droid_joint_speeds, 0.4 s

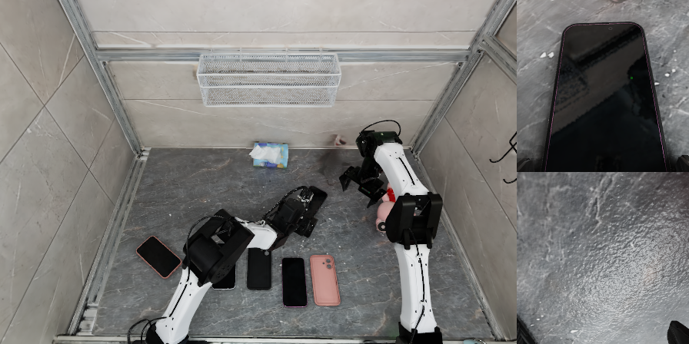R joints 4 145 141 -91 -4 49, 466 -262 74, -8 6 -100, -71 -70 1, 91. L joints -44 130 74 20 -7 -4, 432 -77 13, 66 -47 -58, -58 -82 0, 90. Camera -108 68 899, 63 1 -77, 1 -100 0

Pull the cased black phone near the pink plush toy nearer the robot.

[0.00, 0.00, 0.00, 0.00, 0.00, 0.00, 0.00, 0.00, 0.01, 0.00, -0.01, -0.01, -0.02, 0.00]
